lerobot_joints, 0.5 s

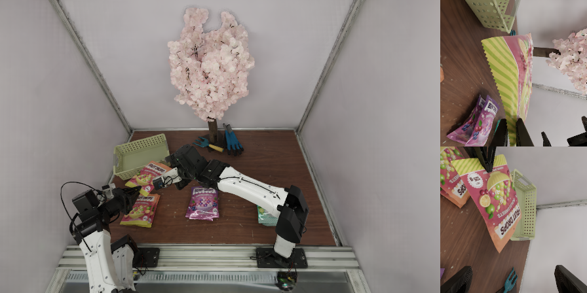R joints 59 99 92 -27 -1 -71, 263 139 272, 41 73 -55, 56 28 78, 86. L joints 35 31 30 -41 57 -55, 217 285 190, 81 -45 -37, 35 -14 93, 9. Camera -125 -71 871, 65 2 -76, 1 -100 -2
{"right_j1.pos": 59.2, "right_j2.pos": 98.6, "right_j3.pos": 92.2, "right_j4.pos": -26.7, "right_j5.pos": -1.0, "right_j6.pos": -70.7, "right_grip.pos": 93, "left_j1.pos": 35.2, "left_j2.pos": 31.3, "left_j3.pos": 29.6, "left_j4.pos": -40.7, "left_j5.pos": 57.0, "left_j6.pos": -54.8, "left_grip.pos": 10}

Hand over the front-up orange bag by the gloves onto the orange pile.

{"right_j1.pos": 61.6, "right_j2.pos": 104.9, "right_j3.pos": 96.0, "right_j4.pos": -21.3, "right_j5.pos": -2.1, "right_j6.pos": -84.7, "right_grip.pos": 93, "left_j1.pos": 35.0, "left_j2.pos": 31.6, "left_j3.pos": 28.5, "left_j4.pos": -37.0, "left_j5.pos": 55.5, "left_j6.pos": -56.7, "left_grip.pos": 0}
